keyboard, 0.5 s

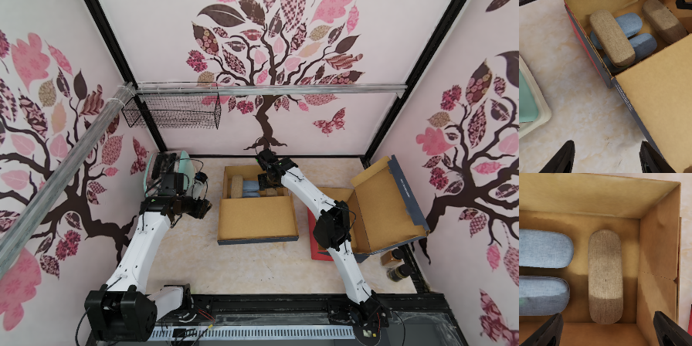R 59 757 570, 0 89 46, 99 -6 12, 79. L -216 684 421, 29 79 54, 89 -1 -46, 54. Camera 887, 0 77 64, 100 0 0

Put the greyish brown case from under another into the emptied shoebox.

R> f35 w8 k2 q1 l1 x1
